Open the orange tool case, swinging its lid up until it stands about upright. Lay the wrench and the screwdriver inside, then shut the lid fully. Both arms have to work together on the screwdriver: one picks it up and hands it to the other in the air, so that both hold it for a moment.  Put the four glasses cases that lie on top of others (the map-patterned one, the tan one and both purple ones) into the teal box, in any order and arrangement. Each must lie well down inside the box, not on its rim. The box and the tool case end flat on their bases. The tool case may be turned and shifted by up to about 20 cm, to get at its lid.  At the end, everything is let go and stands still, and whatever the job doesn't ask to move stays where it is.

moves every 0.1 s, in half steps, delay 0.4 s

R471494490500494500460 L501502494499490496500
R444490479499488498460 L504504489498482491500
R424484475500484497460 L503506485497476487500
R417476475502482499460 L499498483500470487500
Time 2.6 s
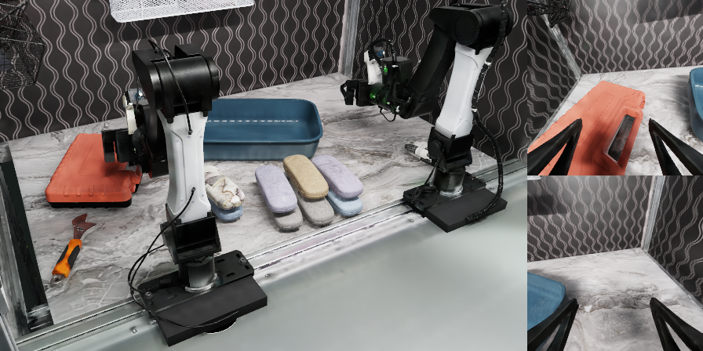C533 R564634572467521592594506533095 L423635497447528580584513552095

R420470479504484499460 L493494480501466486500
R420472479503482497473 L492492481501466486500
R440478485502488499490 L492492484502472490500
R440484485502486499500 L492494481501470489500
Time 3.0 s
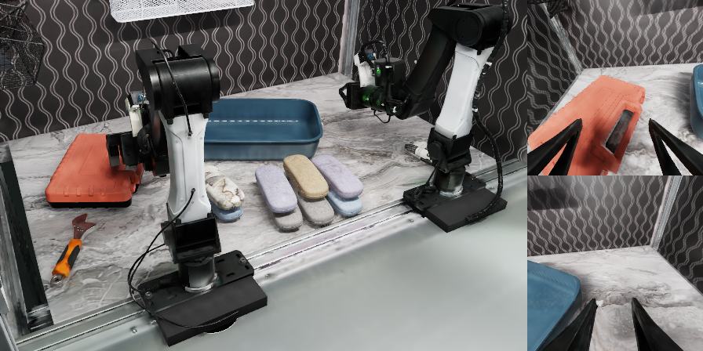C533 R554635567459524588591504541027 L424637496443534575581511557095

R435488481500484497500 L495496478500466487500
R423490476502478496500 L496494480501464486500
R413496474502476496500 L495492478501464486500
R412502472501474494500 L494496474500464487500
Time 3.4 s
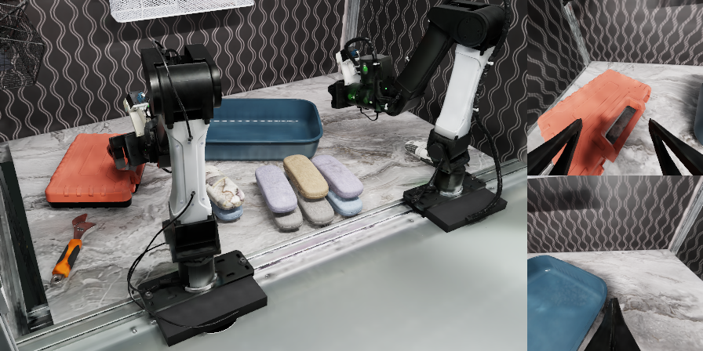C533 R543633564451524584587504550000 L425638494436537567575508566095

R408504470501472494500 L495500473497464487500
R430498478502478496500 L495496475499470490500
R428496476502476496500 L495496475499470490500
R423498473501474494500 L497500471498468488500
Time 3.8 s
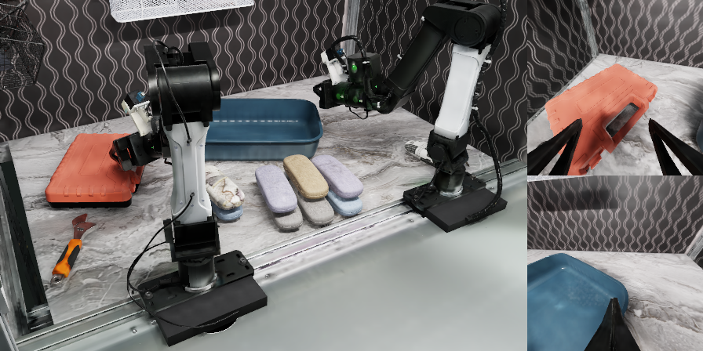C533 R530632560441525577580503560000 L425639492430544556564504577095

R412498469501470494500 L499498474498466488500
R405500464501468494500 L499498474497466487500
R407504463501468494500 L498506470495466488500
R405506462499468493500 L500512466493464488500
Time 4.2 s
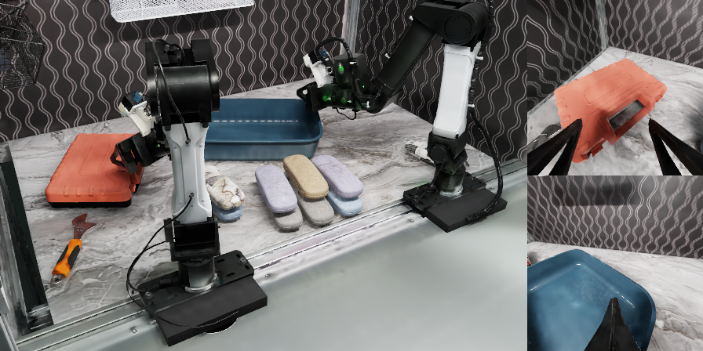C533 R521633557434527571574502568000 L426639490426548548555501583095

R428504469499474496500 L500514466491472492500
R428502469499474496500 L502510467489470491500
R423504468501472494500 L500508466491466489500
R412504464501470494500 L502506467491464489500
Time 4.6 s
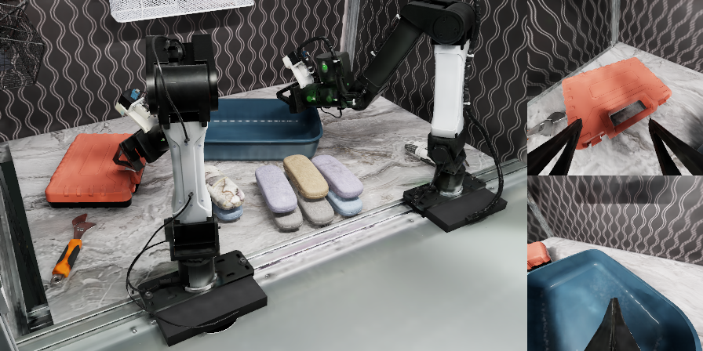C533 R507633553425528560563501578000 L426638489424553538543497590095

R406506459501466494500 L502508462491464489500
R407506458499466493500 L503510456489466491500
R407508458499466493500 L503508456488466489500
R430508462499472493500 L502504465489474493500
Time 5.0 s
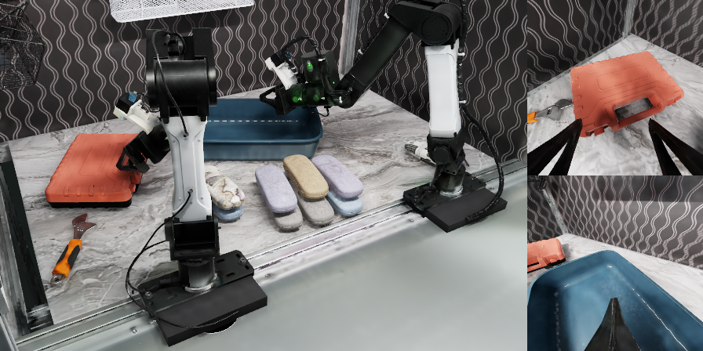C533 R496633549419530550553500585000 L427640487424559527531496595095

R430510462499472493500 L503502466489472493500
R425512461499470493500 L505506462489472491500
R414512460499468493500 L506506464488470489500
R409512453499466493500 L504506468489478491500
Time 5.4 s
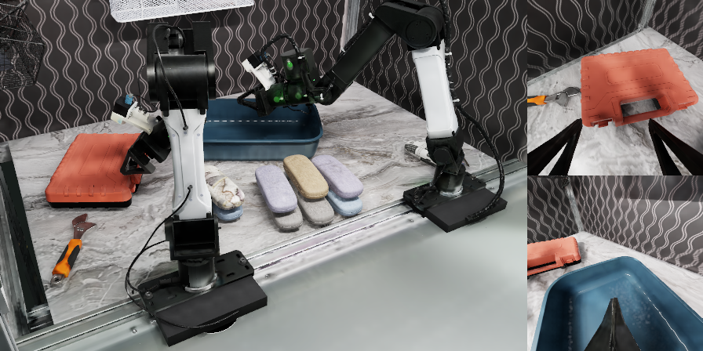C533 R482633545413532537539500592000 L427641484425565515516496599095

R411514449498466491500 L504504471491486495500
R416514453498466491500 L502504475490492498500
R434516459498472491500 L502500480492496499500
R446518464498476491500 L502500483492496499500
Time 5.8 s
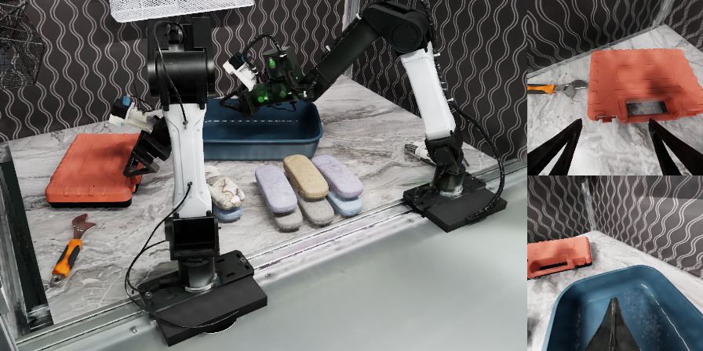C533 R470634541409533526527499596000 L428642483427569505503497600095

R456518466498478491500 L500500484492498499500
R457516468498480494500 L500498487493498501500
R462514470499482496500 L499498493
R468512472499484496500
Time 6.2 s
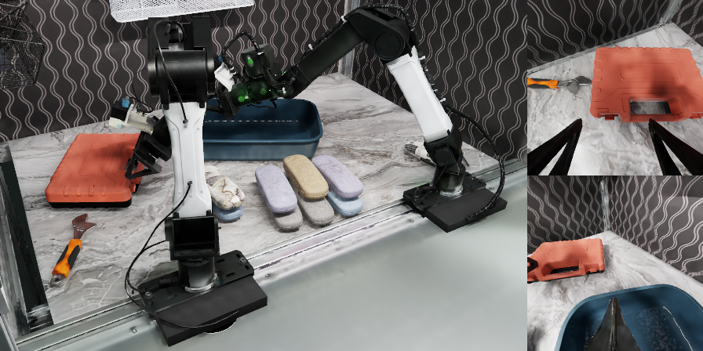C533 R457634536407536512513500599000 L429642481428570502500497600095

R471512475499486496500
R475510476499486496500
R474510478500488497500
R476510478500488497500
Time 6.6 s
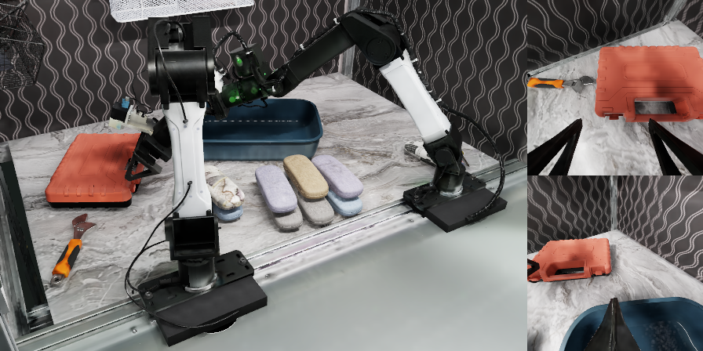C533 R452635534407537505506500600000 L429642480429570499499500600095

R476510478500488497500
R483510480500490497500
R487508482500492497500
R492508484500494497500
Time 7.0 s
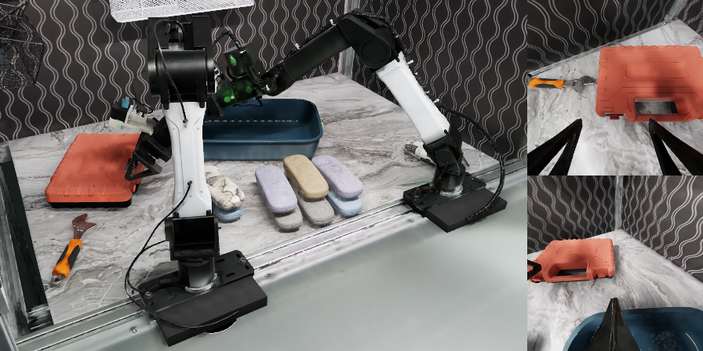C533 R449635533408538502502500600000 L429642479429570499499501600095

R490508485
R490504485
R490504485
R491504486
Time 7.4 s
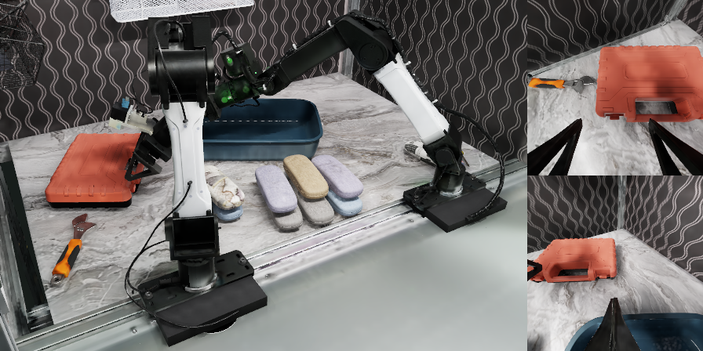C533 R448635532408539500501501600000 L429642479429570499499501600095

R495506491
R499504498
hold
hold
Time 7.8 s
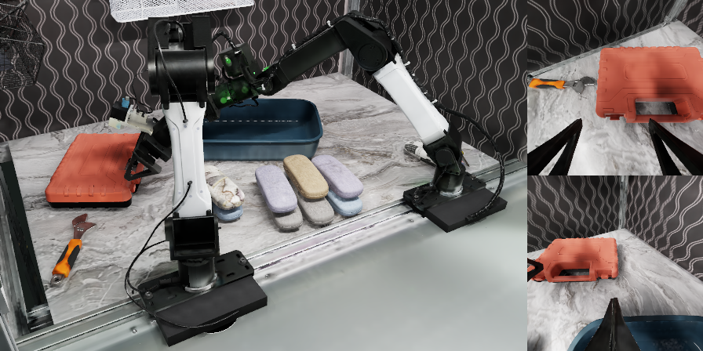C533 R447636530408539499499500600000 L428642479428570498499501600095

R500498503
R500498503
hold
hold
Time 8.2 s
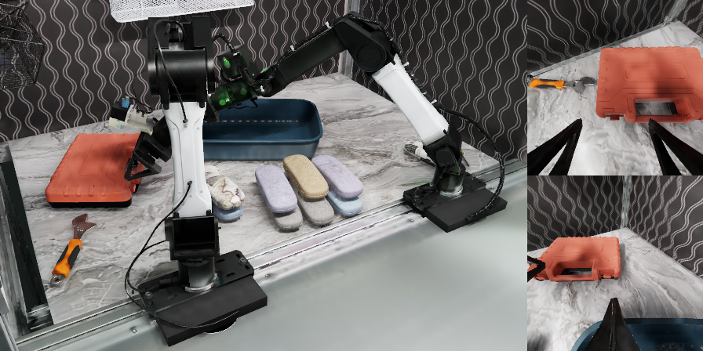C533 R446636530408540498498500600000 L428642479428570498499501600095

L490522501
L479546500
L472564497
L470574492
L473562496
L477550504
L485530504
L494518502
